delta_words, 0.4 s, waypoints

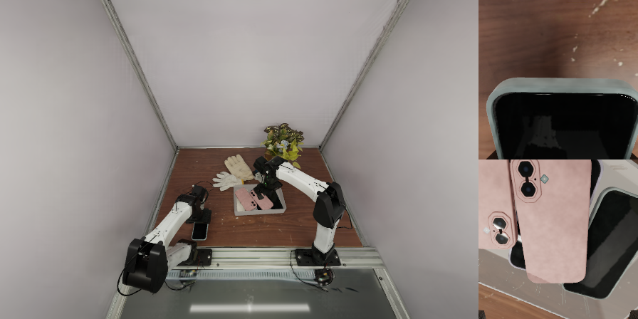R 138 763 412, -1 100 0, 84 1 54, 91. L -212 833 293, 1 100 4, 100 -1 -2, 74. Camera 893, -1 76 65, 100 1 0

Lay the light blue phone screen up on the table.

R right 3 down 5 near 3 tipnear 2 cw 1 tipright 2 close 1 L left 4 down 20 near 13 tipnear 4 ccw 1 tipleft 1 close 18
